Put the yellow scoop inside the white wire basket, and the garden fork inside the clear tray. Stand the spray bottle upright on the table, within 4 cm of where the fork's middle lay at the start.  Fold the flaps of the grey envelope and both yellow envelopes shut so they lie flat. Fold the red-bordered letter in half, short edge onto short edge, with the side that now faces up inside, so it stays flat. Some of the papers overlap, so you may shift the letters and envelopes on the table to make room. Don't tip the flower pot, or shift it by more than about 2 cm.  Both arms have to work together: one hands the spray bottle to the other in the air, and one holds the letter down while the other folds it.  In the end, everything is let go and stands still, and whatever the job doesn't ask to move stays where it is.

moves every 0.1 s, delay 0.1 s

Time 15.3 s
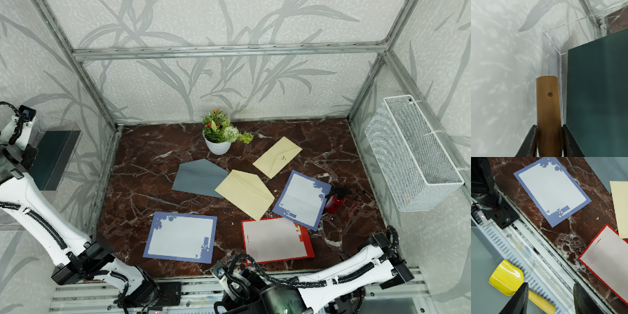C556 R499692272457581540562494579045 L357637346449561561577564500024

R521506461493482503500 L506480503507503504490
R522508463493483502500 L506482502506502503490
R522508465493482502500 L504483501506502504490
R522509466493482502500 L504485501505501503490
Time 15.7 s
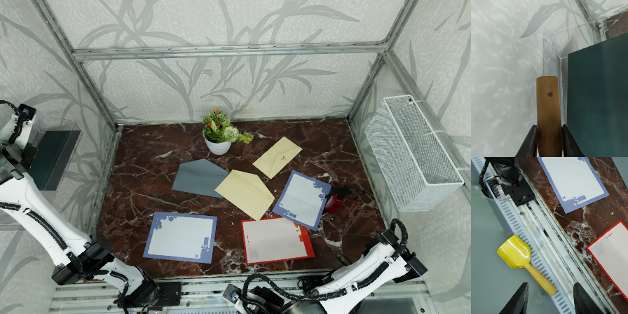C556 R507694262451581531547494588045 L358634347449558564575566501024

R525512466493482502500 L502491501503501502490
R527512466493481502500 L502494499
R528514468493481502500 L501495498
R528515470493481501500 L501497499
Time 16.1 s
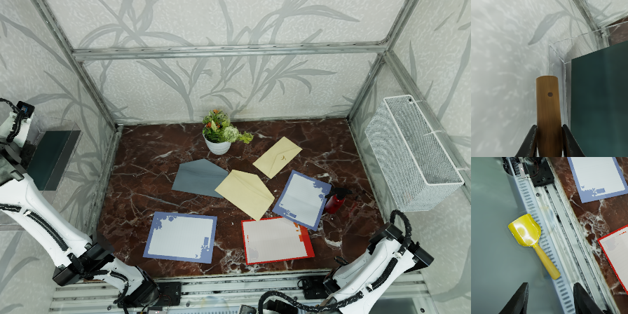C556 R516699254446582521529494596045 L358632348449556565575567501024

R528516471493481501500 L501498499
R527516473493482501500 L501499498
R520512478493487501500
R516510481493489500500
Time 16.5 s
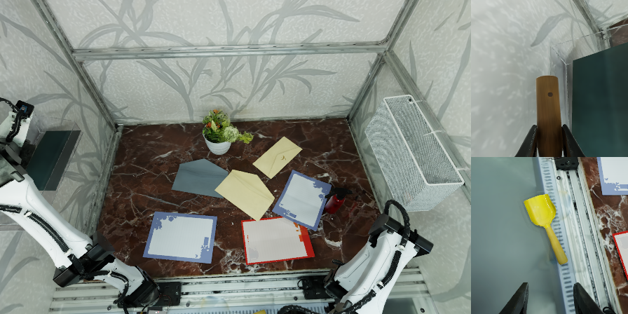C556 R525704249444582511510494599045 L359631347448555566574567502024

R514509482493491500500 L500503501
R515510483493490500500 L499504501
R514508484493491500500 L499504501
R511506486492493500500 L498503500
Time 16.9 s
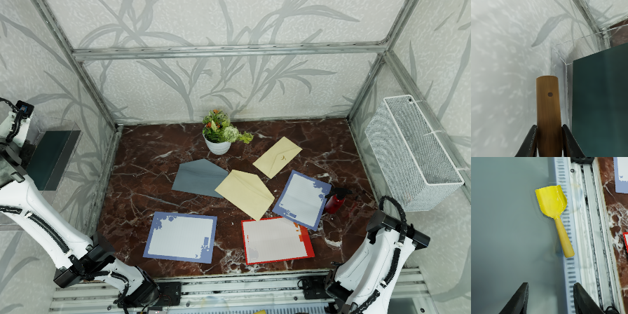C556 R529706246443582507503494600045 L359631347448555566574567502024

R510505487493494500500
R510506488493494499500
R510506488493494499500
R509506488493495499500
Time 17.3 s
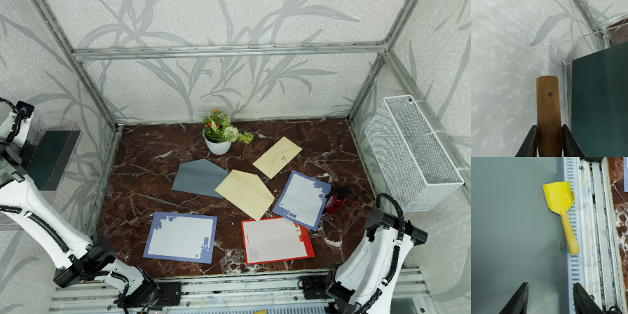C556 R532708244443582503497495600045 L359631347449555566574567502024

R509506488493495499500
R506505490494496499500
R505503492493497499500
R503502492493498499500
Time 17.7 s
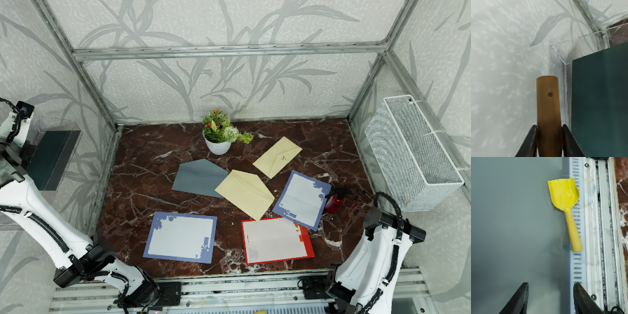C556 R533708243443582501494495600045 L359631347449555566574567502024

R503502492493498499500
R503502492494498499500
R503502493494498499500
R503502494495499499500
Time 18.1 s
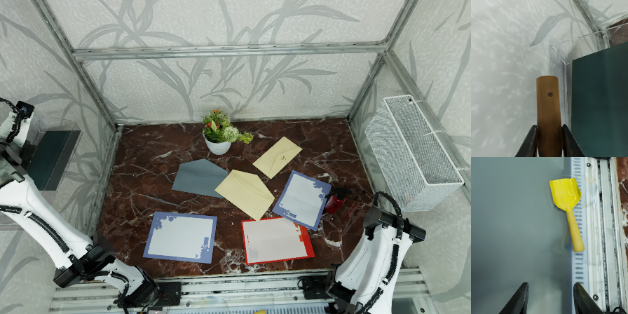C556 R533709243443582499493497600045 L359631347449555566574567502024

R502501495496499499500
R501501496
hold
hold
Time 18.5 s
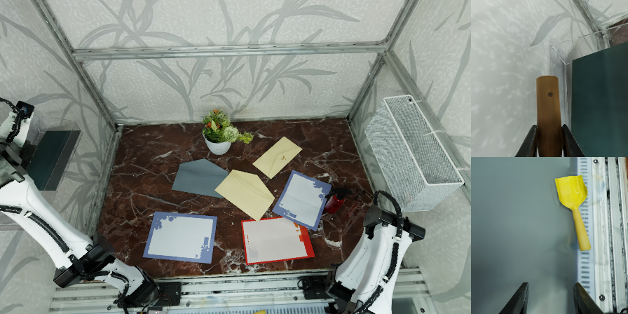C556 R534709241444583495492501600045 L359631347449555566574567502024

hold
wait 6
R496508509500498502510 L501510500500500494490
R492517518500495503510 L501520500499499487490
R489523523500493504506 L501529500499499481490
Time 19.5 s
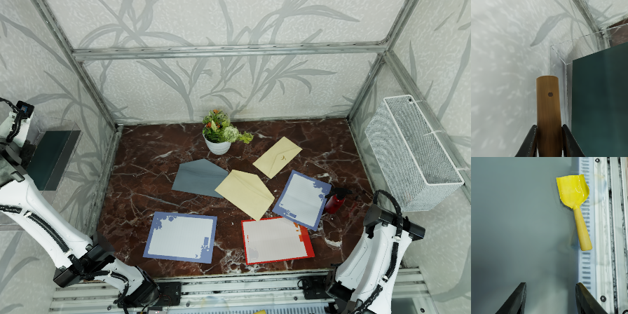C556 R534711243444583495491501600052 L359632347449555566575566502023

R485521521499491505500 L501537500498499477490
R482521517499488506500 L503538501499500476490
R480523517498486507500 L506537501499500477490
R482519512498486506500 L507531502500501480490
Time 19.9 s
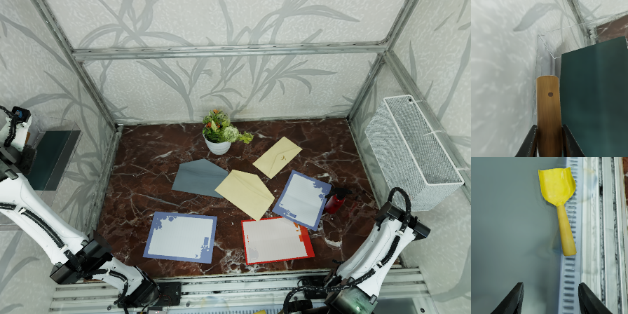C556 R530722255442581493488500599054 L358642347460565564586551503023

R482516508498485507500 L507526501501501483490
R481514506498484507500 L506522501501501485490
R480517504498486507500 L505518500501500487490
R479518500498487507500 L506511500502500490490
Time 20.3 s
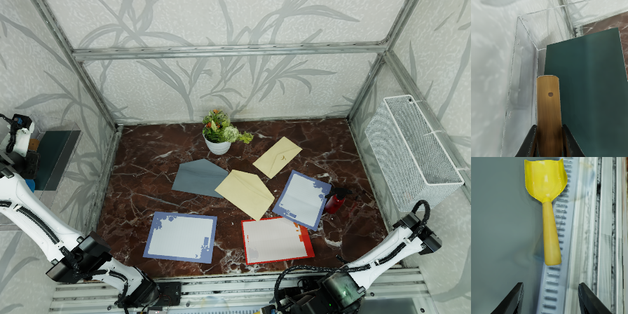C556 R527731263441580490482499598054 L358649347468570564592539502023

R482508492497489507500 L506509500502500492490
R481506489497491506500 L505507499501500494490
R481505489497494506500 L505502499502500496490
R481507491497496506500 L505499499502500497490
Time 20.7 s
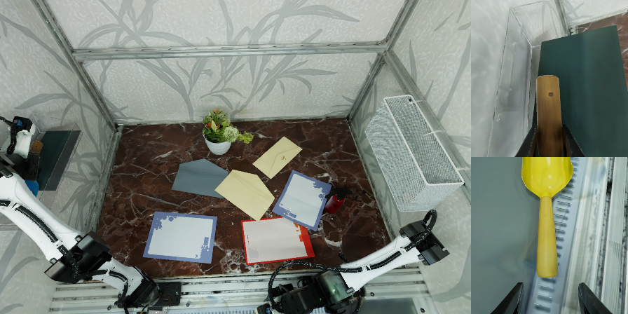C556 R524737262441579485474499597054 L358651347471572564594535502023

R483506493497498505500 L505500499502500497490
R484503494497498506500 L505499498502500497490
R484500494497499506500 L505500499502500497490
R486501495497499505500 L504500499501500497490
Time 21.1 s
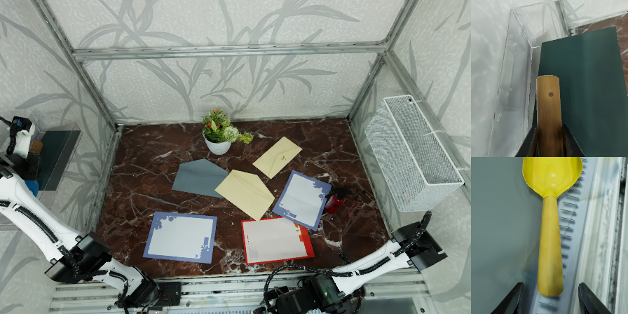C556 R521741261440578484473499596054 L359651347472571565594535503023

R488502496498499504500 L503501499
R488502496498499504500 L502501499
R490502497498499503500 L502501498
R491499497498499503500 L502501498
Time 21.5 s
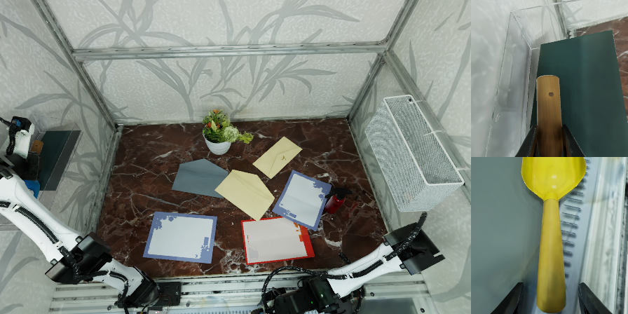C556 R519743260439578483473499596054 L359651348473571565594533503023

R493498498498500503500 L502501498
R495498499 L501501498
R496499499 L501501499
R496499499
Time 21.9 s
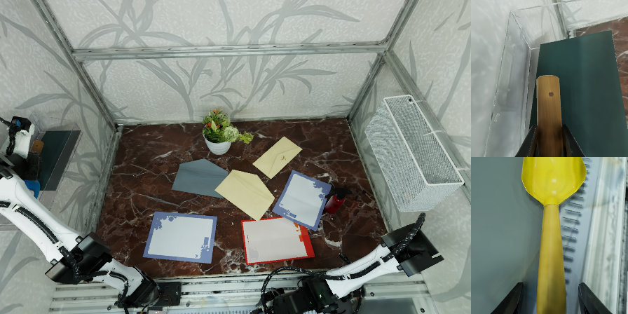C556 R519743260438577483473500596054 L359651348473571565594533503023

R496498499
R497498499
R498498499
L499498500
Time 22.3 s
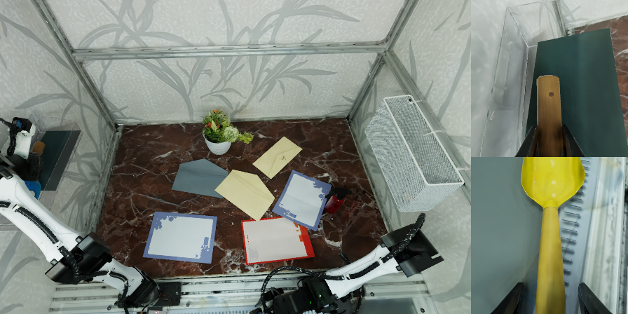C556 R518742260438576482473500596055 L360651347474572565595532503023

L498498501
L498498501
L498498501
L498498501
R500500500500500500460 L498497501501500502540
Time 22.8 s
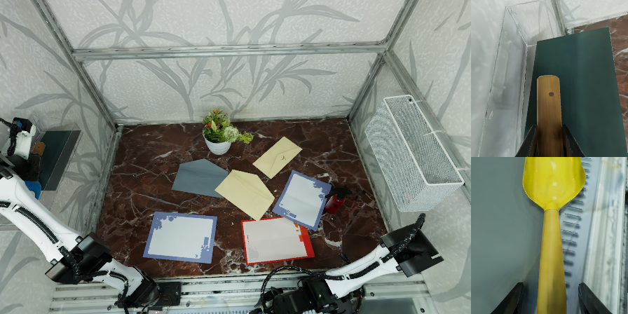C556 R518742259437576482473501596055 L360651347474572565595531503023

R500500500500500500460 L497496501501500502540
R500500500500500500463 L497492500502501504532
R500500500500500500477 L497487499502502506500
R500497500500500500477 L499479495504504511500
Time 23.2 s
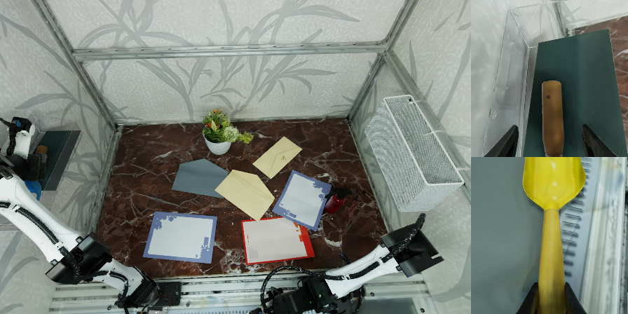C556 R518742259437576482473501596025 L360650347473571565594533503062

R500494500500500501477 L502472493505506516500
R500481500499500503490 L506469491506508518500
R499467500499500505490 L509467491507509519500
R497456502499500507490 L517474494506508513500
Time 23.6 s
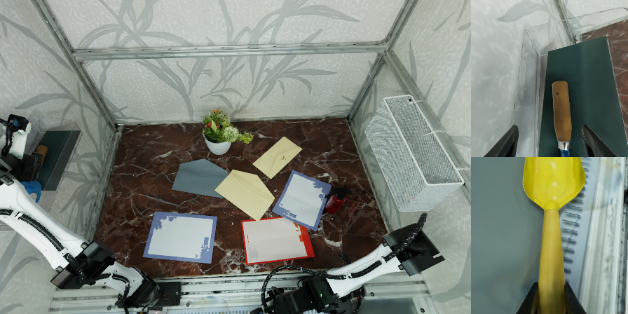C556 R519741260437575481473501596025 L361642344466563570589545502062

R494450503499501508490 L522484499506506507500
R495454513501504506490 L529494503505505499500
R496459522503506504490 L534501505504504494500
R497465526504507503490 L533501507504503491500
